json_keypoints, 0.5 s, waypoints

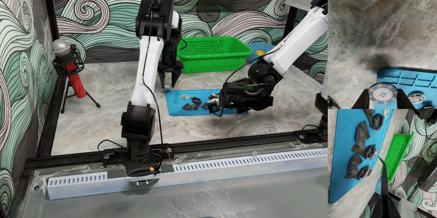R 175 -39 96, 94 -1 -35, 34 30 89, 8. L 379 143 42, -4 3 -100, 2 -100 -3, 38. Camera -662 364 557, 84 -17 -51, -18 -98 2
{"right": {"points": [62.7, -36.9, 137.6, 170.4, -42.9, 83.0, 180.0, -34.4, 108.4]}, "left": {"points": [384.1, 139.5, 161.9, 379.5, 114.3, 41.1, 378.5, 172.3, 43.0]}}

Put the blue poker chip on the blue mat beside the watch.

{"right": {"points": [62.8, -36.7, 137.7, 171.8, -41.3, 86.9, 178.6, -35.4, 104.8]}, "left": {"points": [336.0, 26.7, 170.5, 333.2, 0.2, 50.4, 337.6, 53.7, 50.5]}}
